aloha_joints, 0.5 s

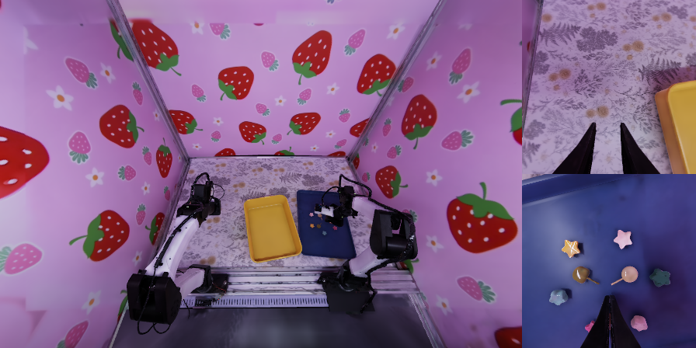R joints -7 95 51 -44 -18 -81, 278 -294 25, 9 28 -95, 96 -30 0, 2. L joints -5 65 51 -41 -3 -4, 299 284 154, 56 -1 -83, 0 -100 1, 32. Camera -105 60 889, 63 0 -78, -1 -100 0
[-0.090, 1.142, 0.884, -0.713, -0.052, -0.074, 0.34, -0.128, 1.654, 0.899, -0.768, -0.312, -1.410, 0.02]

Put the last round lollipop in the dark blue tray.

[-0.090, 1.142, 0.884, -0.713, -0.052, -0.074, 0.34, -0.127, 1.648, 0.889, -0.768, -0.324, -1.399, 0.00]
